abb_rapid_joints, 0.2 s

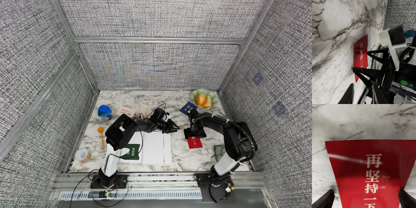R joints 17 97 56 -49 1 12, 263 -229 17, 1 -2 -100, 7 -100 2, 91. L joints -40 120 67 15 45 -64, 300 -111 69, -4 -90 -43, 3 -43 90, 27. Camera -141 52 868, 64 -2 -77, -2 -100 2
T_ROB_R: MoveAbsJ [17.2,96.7,55.7,-49.0,0.6,12.4], vmax, fine, tool0;
T_ROB_R: g_MoveTo 91.0;
T_ROB_L: MoveAbsJ [-40.2,119.8,67.0,15.2,44.9,-64.2], vmax, fine, tool0;
T_ROB_L: g_MoveTo 27.0;

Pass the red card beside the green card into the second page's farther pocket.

T_ROB_R: MoveAbsJ [17.1,98.1,54.6,-47.5,0.1,12.3], vmax, fine, tool0;
T_ROB_R: g_MoveTo 91.3;
T_ROB_L: MoveAbsJ [-39.9,119.9,66.6,15.1,45.1,-63.9], vmax, fine, tool0;
T_ROB_L: g_MoveTo 27.3;
